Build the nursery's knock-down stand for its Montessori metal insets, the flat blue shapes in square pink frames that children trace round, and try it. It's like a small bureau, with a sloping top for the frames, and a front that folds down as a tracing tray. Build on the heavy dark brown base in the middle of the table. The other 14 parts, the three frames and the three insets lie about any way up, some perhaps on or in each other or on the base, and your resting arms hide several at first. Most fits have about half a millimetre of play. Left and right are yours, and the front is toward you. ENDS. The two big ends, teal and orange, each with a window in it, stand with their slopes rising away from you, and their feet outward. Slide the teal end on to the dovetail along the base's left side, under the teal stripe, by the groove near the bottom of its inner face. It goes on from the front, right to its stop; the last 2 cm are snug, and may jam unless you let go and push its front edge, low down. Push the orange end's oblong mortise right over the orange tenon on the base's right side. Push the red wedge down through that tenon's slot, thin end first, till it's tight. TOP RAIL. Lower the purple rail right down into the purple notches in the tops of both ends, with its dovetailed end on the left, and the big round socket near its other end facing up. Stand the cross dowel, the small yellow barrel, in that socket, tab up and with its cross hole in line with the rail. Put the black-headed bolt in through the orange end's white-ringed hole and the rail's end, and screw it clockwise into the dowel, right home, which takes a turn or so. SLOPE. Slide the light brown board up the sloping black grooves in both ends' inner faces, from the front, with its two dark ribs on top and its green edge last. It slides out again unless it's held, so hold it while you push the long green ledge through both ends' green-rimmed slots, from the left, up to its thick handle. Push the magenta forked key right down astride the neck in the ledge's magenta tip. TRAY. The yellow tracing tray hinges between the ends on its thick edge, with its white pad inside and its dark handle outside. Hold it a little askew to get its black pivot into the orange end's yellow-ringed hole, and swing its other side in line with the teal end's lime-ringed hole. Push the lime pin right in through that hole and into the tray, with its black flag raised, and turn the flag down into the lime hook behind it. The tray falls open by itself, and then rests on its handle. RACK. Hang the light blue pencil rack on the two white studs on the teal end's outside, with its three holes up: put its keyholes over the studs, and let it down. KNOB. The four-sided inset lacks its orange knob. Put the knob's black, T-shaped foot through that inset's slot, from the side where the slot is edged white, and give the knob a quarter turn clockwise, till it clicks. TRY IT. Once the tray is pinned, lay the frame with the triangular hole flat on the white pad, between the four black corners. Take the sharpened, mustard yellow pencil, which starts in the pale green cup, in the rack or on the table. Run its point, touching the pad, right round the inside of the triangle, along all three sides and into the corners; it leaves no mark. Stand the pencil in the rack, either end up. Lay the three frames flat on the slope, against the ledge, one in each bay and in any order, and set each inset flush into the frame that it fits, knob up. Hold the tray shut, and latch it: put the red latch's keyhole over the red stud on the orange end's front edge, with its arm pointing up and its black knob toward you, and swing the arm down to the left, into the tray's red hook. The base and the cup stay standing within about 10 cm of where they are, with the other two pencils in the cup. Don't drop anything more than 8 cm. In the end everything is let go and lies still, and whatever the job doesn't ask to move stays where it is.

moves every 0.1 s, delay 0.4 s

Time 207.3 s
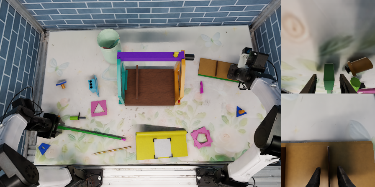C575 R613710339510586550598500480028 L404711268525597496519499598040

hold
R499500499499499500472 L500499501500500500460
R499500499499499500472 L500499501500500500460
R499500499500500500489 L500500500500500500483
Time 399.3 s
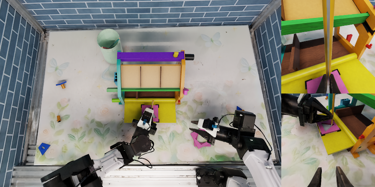C575 R550687267416547528532500595024 L510691288536526589593501462006

L495513506498499506495
L495513506498499506495
L495513506498499506495
L493508508500496505495
L491503510501494504495
L488505511501494504495
L486507513500495504495
L486506514501495504495
L488504513501495504495
L491505509501496504495
L491505509500496504495
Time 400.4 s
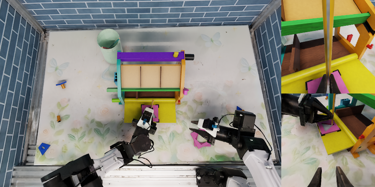C575 R550687267416547528532500595024 L508691289535526590593501464006

L491505509500496504495
L491505508500496504495
L491505508500496504495
L491505508500496504495
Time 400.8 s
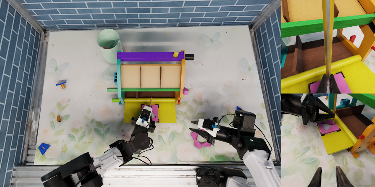C575 R550687267416547528532500595024 L508691290535526590593501464006

L491504508500496504495
L491505508500496504495
L491505508500496504495
L491505508500496504495
L487506503500496505495
L482508498499495507495
L481508493499495506495
L481507489500495505495
L482507488500495504495
L483507488499495504495
L483507489499495504495
L483507489499495504495
L483506489499496504495
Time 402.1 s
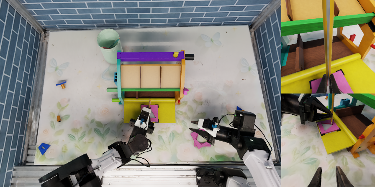C575 R550687267416547528532500595024 L506691287535526590593501464006

L483506489499496505495
L483507489499496505495
L483507490499496505495
L483507490499496505495
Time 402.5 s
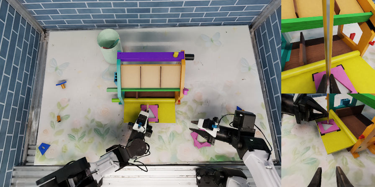C575 R550687267416547528532500595024 L504691284535526590593500464006

L483508489499496506495
L482508489499496506495
L482508489499496506495
L485508491499496506495
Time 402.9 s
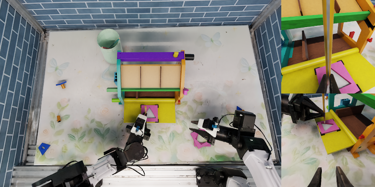C575 R550687267416547528532500595024 L502691281535526590593500464006

L488508493499497506495
L487508496500496506495
L487508496500496506495
L487508496500496507495
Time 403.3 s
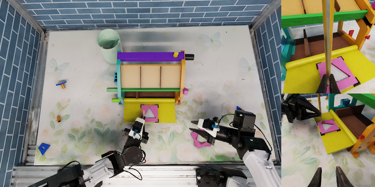C575 R550687267416547528532500595024 L501691278535526590593500464006

L487509496499496507495
L487509496499496507495
L487508496500496506495
L487508496500496507495
L487508496500496507495
L487508496500496507495
L487508496500496507495
L501503495500499503495
L516497495500502498495
L519498495
L521500495499502499495
L521500495499503499495
L520500495499503499495
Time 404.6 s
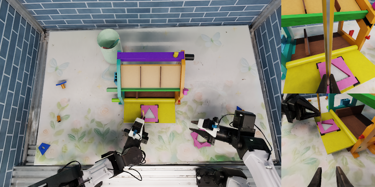C575 R550687267416547528532500595024 L501691278534526590594501465006

L520500495499503498495
L521500495499503498495
L521500494498503498495
L521500494498503498495
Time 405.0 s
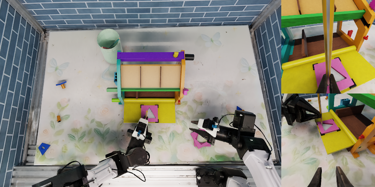C575 R550687267416547528532500595024 L505691278533526591594502465006

L521500494498503498495
L521500494499503498495
L522500494499503498495
L521500494499503498495
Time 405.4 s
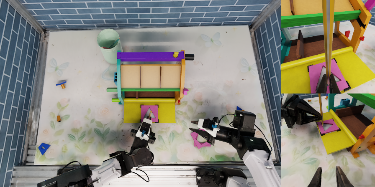C575 R550687267416547528532500595024 L508691278533526591594502466006

L522500494499504498495
L522500494498504497495
L520499494498504497495
L517498495499504497495
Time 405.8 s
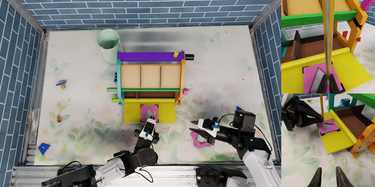C575 R550687267416547528532500595024 L512691278532526591594502466006

L514498495499504497495
L514498495499504496495
L514498495499504496495
L514498495499504496495
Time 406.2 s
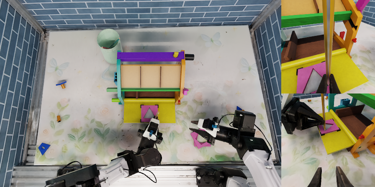C575 R550687267416547528532500595024 L514691278532526591594502466006

L514498495499504496495
L514498495499504496495
L514498495499504496495
L513498495499504497495
L512498495499504497495
L512498494499504497495
L505498504500503498495
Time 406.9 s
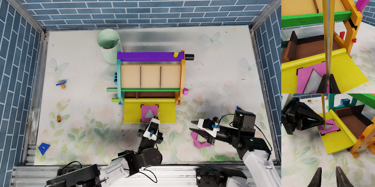C575 R550687267416547528532500595024 L515691278532526591594502466006

L498497513501501500495
L493499514
L490501513500501501495
L488502515
L486503516
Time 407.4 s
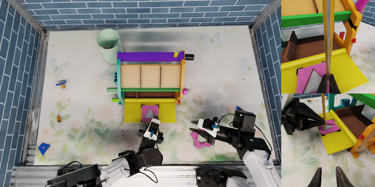C575 R550687267416547528532500595024 L515691278532526591594502466006

L486503516
L487502515
L487502515
L487502515
